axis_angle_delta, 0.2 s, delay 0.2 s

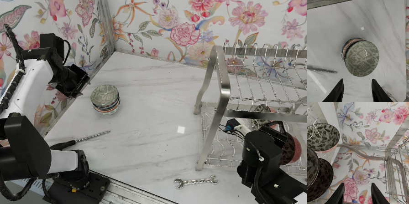R 281 -244 222, 92 -38 -11, 12 1 99, 41. L 258 400 202, 49 3 -87, 83 -31 46, 44. Camera -130 -29 717, 60 24 -76, 34 -94 -2

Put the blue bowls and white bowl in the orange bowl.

right position: 0.0 0.0 0.0; rotation: -0.85 0.52 0.06 0.1; gripper: 4.2
left position: -1.8 -0.6 -0.2; rotation: -0.27 0.95 -0.19 4.0
